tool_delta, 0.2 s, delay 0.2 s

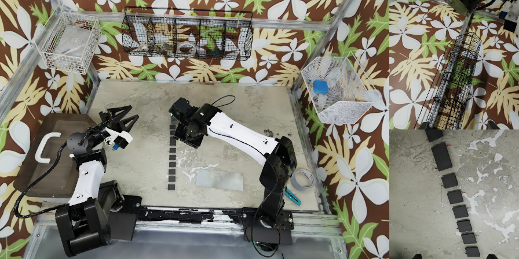R -29 742 406, -26 94 21, 91 31 -29, 48. L -207 598 432, 81 -18 56, 29 95 -12, 43. Camera 926, 1 85 52, 100 -2 0

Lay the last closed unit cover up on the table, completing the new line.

done
